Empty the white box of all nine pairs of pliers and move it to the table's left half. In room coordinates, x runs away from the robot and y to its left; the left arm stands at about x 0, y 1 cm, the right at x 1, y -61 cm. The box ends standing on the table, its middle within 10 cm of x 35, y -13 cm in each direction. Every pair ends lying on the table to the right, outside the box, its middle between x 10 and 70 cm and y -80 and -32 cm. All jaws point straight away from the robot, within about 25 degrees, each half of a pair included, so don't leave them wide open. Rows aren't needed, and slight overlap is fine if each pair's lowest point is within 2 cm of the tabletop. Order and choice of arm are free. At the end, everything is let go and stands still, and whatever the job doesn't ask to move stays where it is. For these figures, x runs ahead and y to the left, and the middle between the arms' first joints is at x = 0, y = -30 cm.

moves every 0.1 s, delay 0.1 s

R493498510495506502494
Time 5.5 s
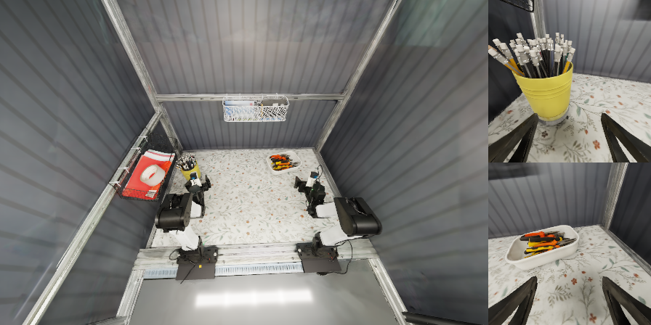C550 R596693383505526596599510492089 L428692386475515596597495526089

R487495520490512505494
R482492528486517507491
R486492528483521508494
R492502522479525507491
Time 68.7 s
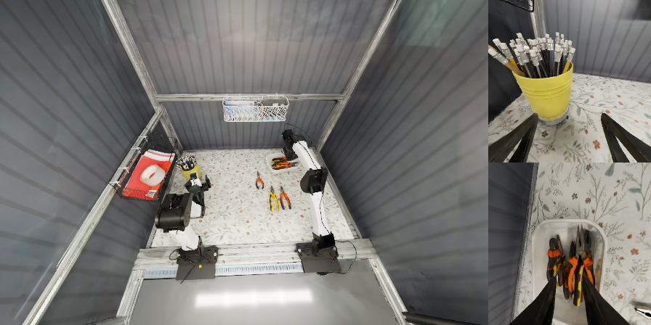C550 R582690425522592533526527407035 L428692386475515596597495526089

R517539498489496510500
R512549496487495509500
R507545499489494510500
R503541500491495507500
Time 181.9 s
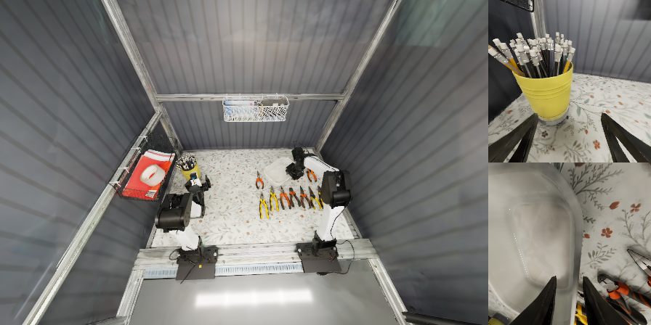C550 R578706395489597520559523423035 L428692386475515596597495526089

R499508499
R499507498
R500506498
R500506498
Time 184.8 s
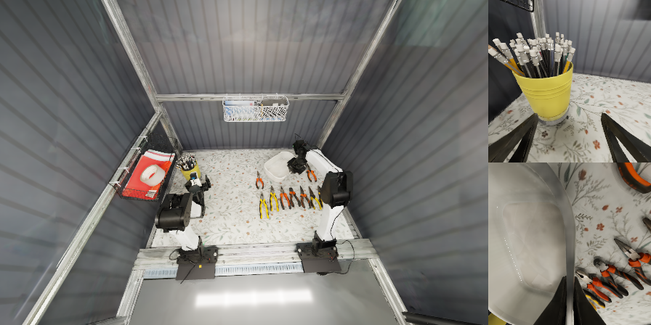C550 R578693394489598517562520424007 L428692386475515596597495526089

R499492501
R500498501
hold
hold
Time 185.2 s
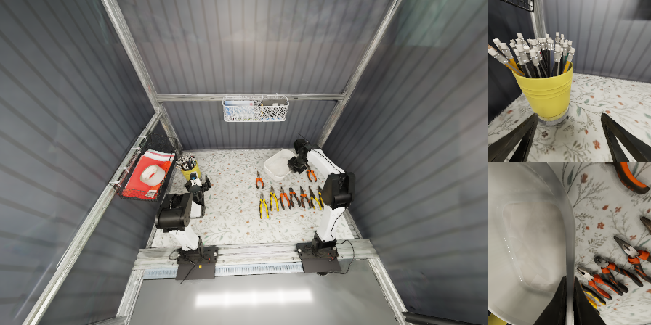C550 R577690394489598519561522424007 L428692386475515596597495526089

hold
hold
hold
hold
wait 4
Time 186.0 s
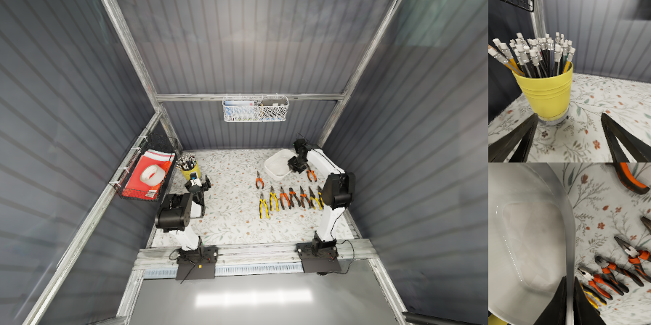C550 R577690394489597519561522424006 L428692386475515596597495526089

hold
R486502496500496500494
R471502492500492500494
R458502488500488500494
R463502489500489500494
R465503488500490500494
R466503487500490500494
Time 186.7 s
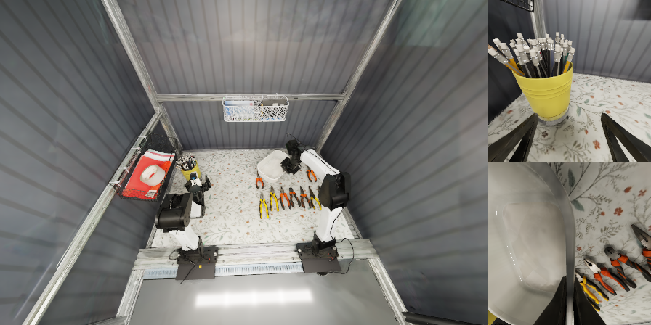C550 R565690392486597518569522431006 L428692386475515596597495526089

R462503486500489500494
R468503487500490500494
R466503487500490500494
R466503488500490500494
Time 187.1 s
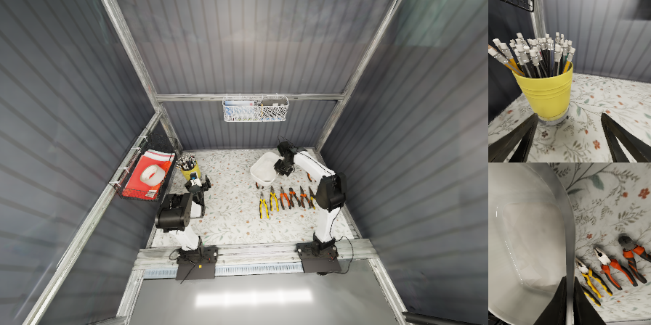C550 R554690388484597516576522439006 L428692386475515596597495526089

R460503487500488500494
R466503490500490499494
R465504491500490499494
R465506490499490499494
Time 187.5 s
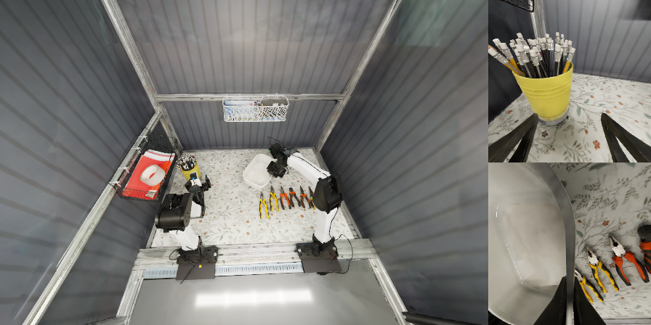C550 R542689384482597516582524448006 L428692386475515596597495526089

R461508488499488499494
R468508489499490498494
R467507489499489498494
R466507489499489498494
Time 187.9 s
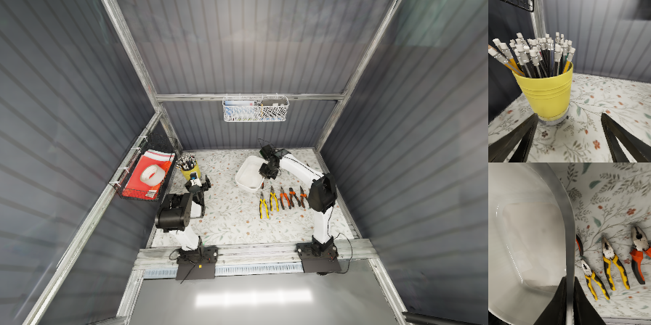C550 R530689381480597514587524457006 L428692386475515596597495526089

R461507488499487498494
R468508488499489498494
R468509487498488498494
R468509487498488498494
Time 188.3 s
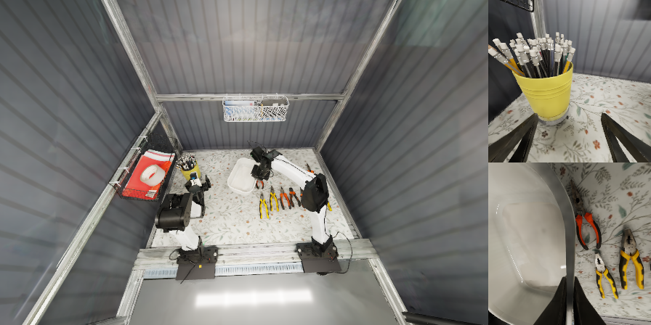C550 R518689377478597512591525467006 L428692386475515596597495526089

R461508487499486498494
R468509487499488498494
R469516486498486497494
R471522487498485497494
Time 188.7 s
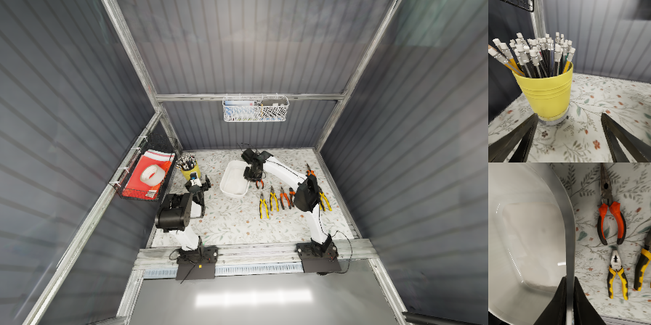C550 R507689374477597511594525477006 L428692386475515596597495526089

R474524490498485497494
R481532490498485497494
R488534491498486498494
R492533495499487499494
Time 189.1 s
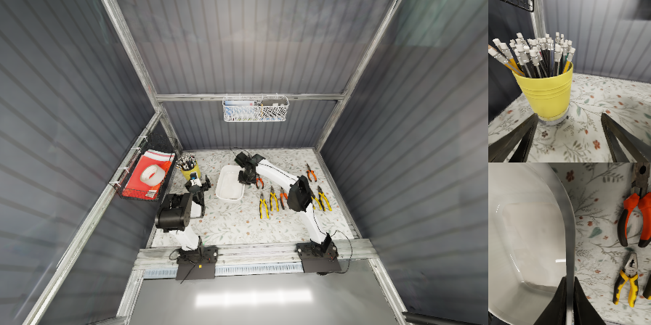C550 R500695372478597507597523489006 L428692386475515596597495526089

R493533497500489500494
R493531498500490500494
R493526498500492500494
R494523498500493500494
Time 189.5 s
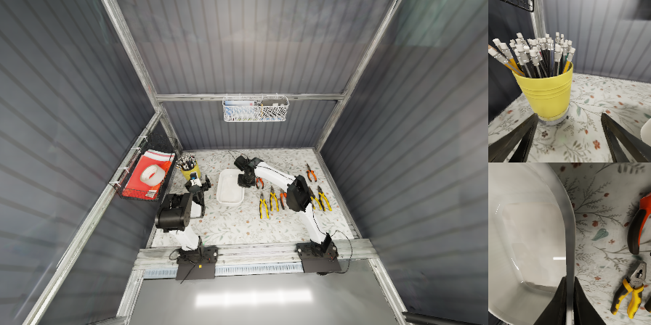C550 R499701371478597505597522496006 L428692386475515596597495526089

R495522498499495500494
R496523496499495500494
R497523496499496499494
R497524496499496499494
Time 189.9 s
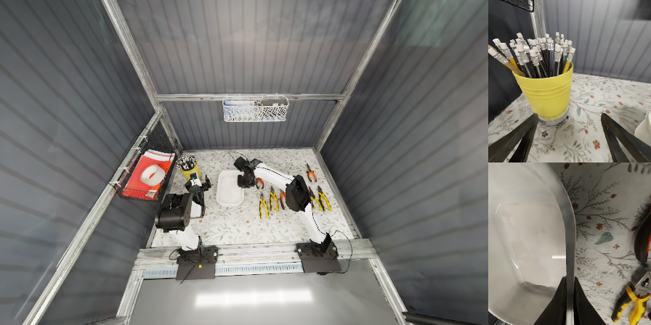C550 R498704371477597505597523499006 L428692386475515596597495526089

R497522496499496499494
R497520496499497500494
R498518496499497499494
R498515496498497499494
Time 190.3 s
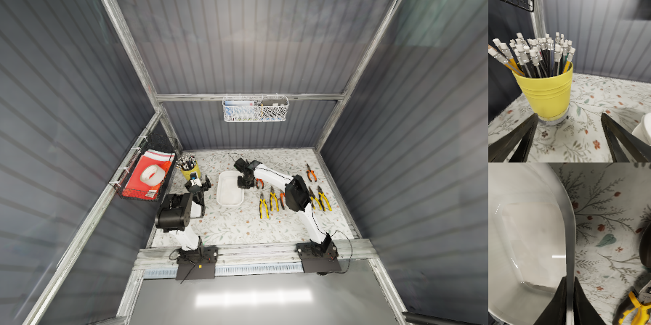C550 R498706371477597505597523500006 L428692386475515596597495526089

R498513496499497499494
R497513496499497499494
R497512496499497500494
R498511496499497499494
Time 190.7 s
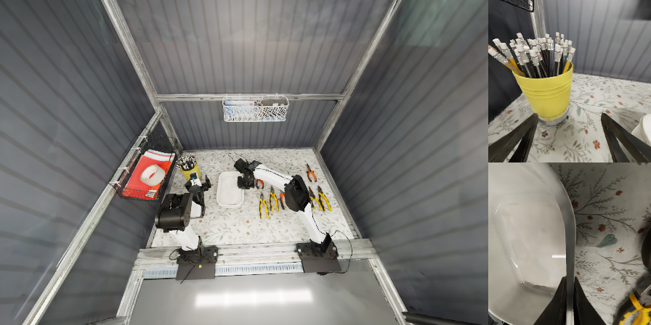C550 R498707371477597505597523500006 L428692386475515596597495526089

R500509496
R500505498
R501503499
R501503499
